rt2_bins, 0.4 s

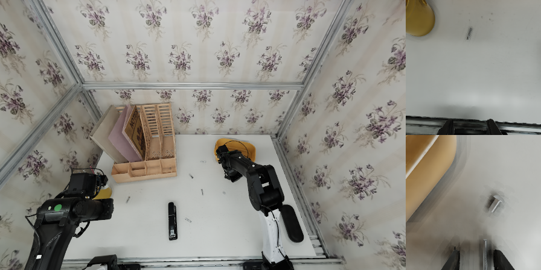R 429 -232 14, 17 -36 -92, -91 -42 -1, 29. L 181 314 211, 33 3 -94, 7 -100 -1, 28. Camera -63 -26 883, 68 -3 -73, -2 -100 2

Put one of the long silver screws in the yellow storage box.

0 129 126 135 129 127 128 195 128 128 128 128 128 128 175
